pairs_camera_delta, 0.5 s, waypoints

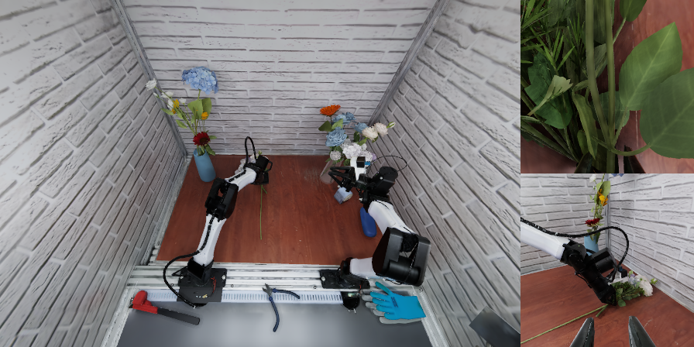R 307 -8 759, -88 -37 29, 47 -67 57, 22. L 10 45 1082, 16 21 96, 99 -4 -16, 21. Camera 894, 1 -63 -78

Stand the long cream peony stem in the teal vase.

R: rotation rx=+0.2 ry=+0.2 rz=-0.1 grip=-1 | L: position x=+1 y=-6 z=+2 rotation rx=+0.4 ry=+0.0 rz=+0.0 grip=+1
